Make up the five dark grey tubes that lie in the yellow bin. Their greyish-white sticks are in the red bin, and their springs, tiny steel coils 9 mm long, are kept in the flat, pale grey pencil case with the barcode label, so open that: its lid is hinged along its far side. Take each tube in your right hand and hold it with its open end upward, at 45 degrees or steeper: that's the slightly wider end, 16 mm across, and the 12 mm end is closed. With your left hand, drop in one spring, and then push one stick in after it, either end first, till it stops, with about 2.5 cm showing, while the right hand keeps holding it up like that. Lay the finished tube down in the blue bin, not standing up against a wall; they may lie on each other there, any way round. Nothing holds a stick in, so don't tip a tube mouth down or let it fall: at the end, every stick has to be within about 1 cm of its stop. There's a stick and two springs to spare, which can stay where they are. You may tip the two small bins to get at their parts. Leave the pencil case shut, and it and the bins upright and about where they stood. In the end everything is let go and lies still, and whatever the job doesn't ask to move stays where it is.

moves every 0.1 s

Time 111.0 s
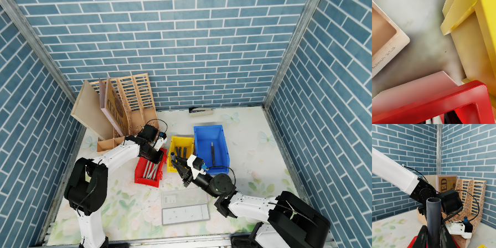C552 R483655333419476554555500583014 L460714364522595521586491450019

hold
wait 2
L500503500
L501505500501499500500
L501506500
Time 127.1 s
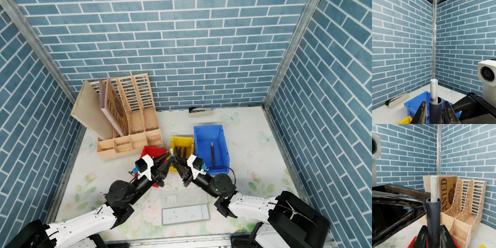C552 R483655333419476553555500583014 L482647333571475566568499427018

L497491497
L497490497502500498500
L497489497502500498500
L497490497502500498500
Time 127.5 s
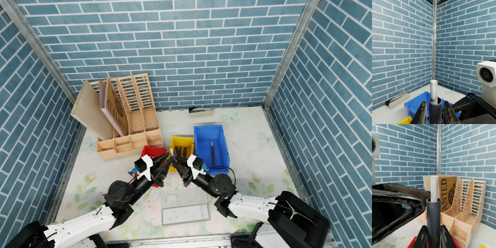C552 R483655333419476553555500583014 L481646332570474566568499427018

L498493498
L500496500
L500498500
L500498500
L500498500
hold
hold
L500498500
L500498500
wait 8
R501503509495502499490 L499499499
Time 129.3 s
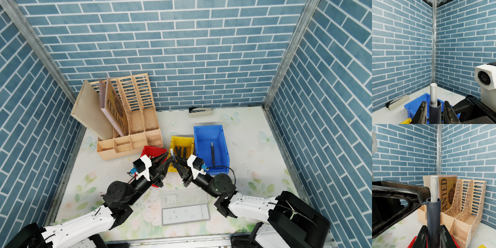C552 R483655333419476553555500583014 L481645332570473566568499427018

R502505519491505498490 L498499497501501501500
R502512530486508495490 L497501496501501502500
R503516539482510493490 L497504496500501504500
R504515530485508494490 L498508498500501504500
